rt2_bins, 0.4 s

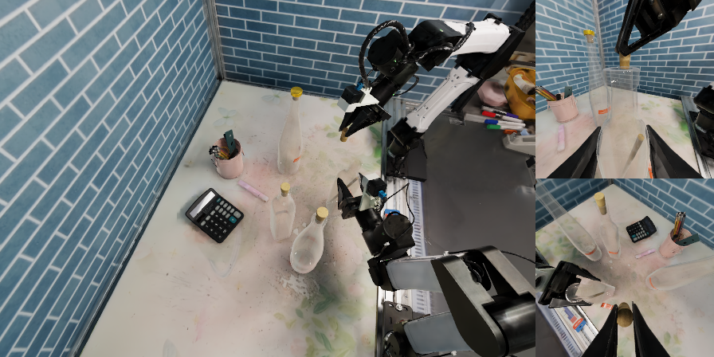R 226 -116 286, 46 48 -74, 73 -69 0, 19. L 185 -35 185, 50 -87 6, -87 -50 0, 55. Camera 307 383 795, 13 -52 -85, -97 -24 0

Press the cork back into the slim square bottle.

0 107 177 147 126 132 164 255 128 128 127 129 128 128 217
